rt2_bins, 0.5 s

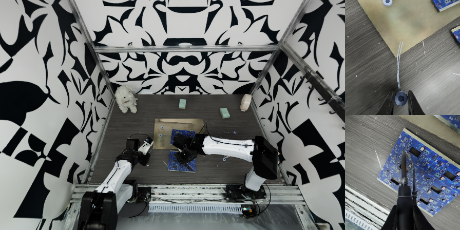R 155 34 89, 3 25 -97, 45 -87 -21, 23. L 213 238 38, 43 -32 -84, -57 -82 2, 17. Camera -131 93 900, 60 -2 -80, -3 -100 0

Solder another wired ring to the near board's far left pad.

0 128 128 128 128 128 128 255 134 114 128 126 127 54 218
